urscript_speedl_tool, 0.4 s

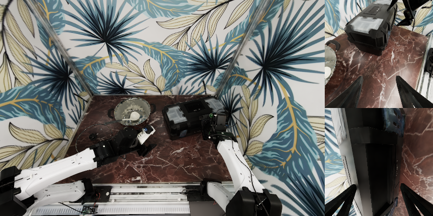R 260 635 378, -2 72 70, 21 69 -70, 93. L -54 603 261, 65 59 47, 59 0 -81, 71. Camera 796, 1 78 62, 100 -1 0

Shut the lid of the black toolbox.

speedl(in_tool([0.000, 0.000, -0.007, 0.00, 0.00, 0.00]), a=5) # right
rq_move(0) # right
speedl(in_tool([0.001, 0.000, 0.000, 0.00, 0.00, 0.00]), a=5) # left
rq_move(61) # left
